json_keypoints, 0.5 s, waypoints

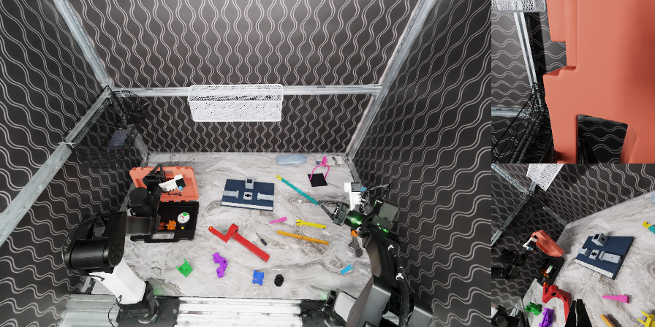R 300 -286 221, 62 77 -16, 45 -52 -72, 0. L 463 340 214, 99 3 10, 10 1 -100, 19. Camera -82 -44 870, 66 4 -75, 3 -100 -3
{"right": {"points": [225.5, -378.3, 239.9, 295.7, -281.2, 227.8, 304.7, -291.6, 213.3]}, "left": {"points": [343.7, 336.2, 202.1, 464.9, 340.5, 194.5, 461.1, 340.0, 233.3]}}

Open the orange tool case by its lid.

{"right": {"points": [226.0, -378.9, 240.4, 295.3, -281.2, 228.1, 304.5, -291.5, 213.6]}, "left": {"points": [350.9, 335.5, 197.9, 471.8, 340.5, 190.1, 469.1, 340.0, 224.6]}}
